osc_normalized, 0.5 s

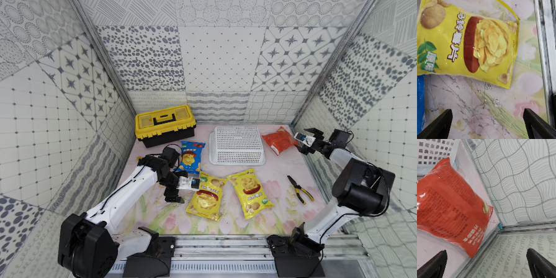R 490 -468 149, 84 25 -49, 54 -41 73, 93. L 196 169 131, -6 -39 -92, -99 15 1, 86. Camera -41 61 799, 63 0 -78, 0 -100 0

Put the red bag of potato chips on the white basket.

[0.152, 0.108, 0.065, 0.208, 0.215, -0.111, -0.84, 0.000, 0.000, 0.000, 0.000, 0.000, 0.000, -0.84]
